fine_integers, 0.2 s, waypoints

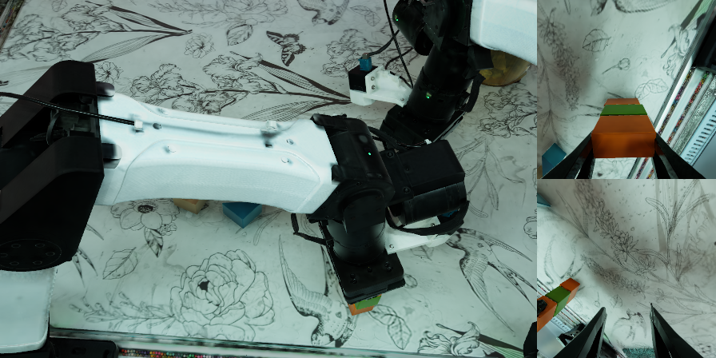R 290 -153 96, -12 13 -98, 77 -61 -18, 53. L 122 -91 83, 6 -20 -98, -95 -32 0, 60. Camera -158 12 701, 55 3 -83, 6 -100 1
29030,-15332,9558,-26729,-12859,779,5305,12248,-9099,8320,24481,-17474,2542,5967

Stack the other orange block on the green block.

29836,-12118,9662,-25085,-14835,-48,5344,12287,-9011,8144,24496,-17447,2553,7689
